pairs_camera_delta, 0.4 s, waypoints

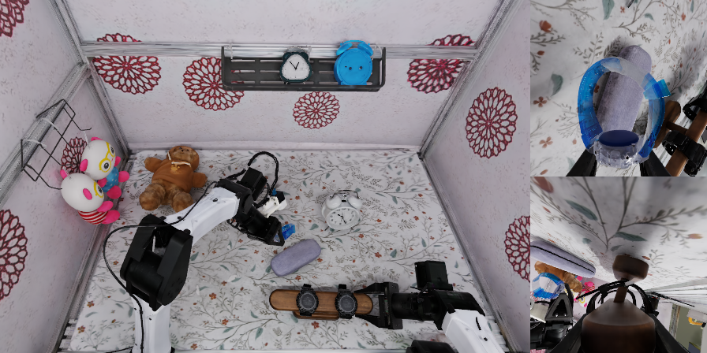R 240 321 786, -76 21 61, -5 92 -38, 51. L 29 180 878, 56 61 56, 67 6 -74, 35. Camera 882, 1 -64 -76

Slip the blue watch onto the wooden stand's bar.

R: position x=+0 y=+0 z=+0 rotation rx=+0.1 ry=+0.0 rz=+0.1 grip=-6 | L: position x=-17 y=+29 z=-39 rotation rx=-21.2 ry=-13.9 rz=-19.0 grip=-5
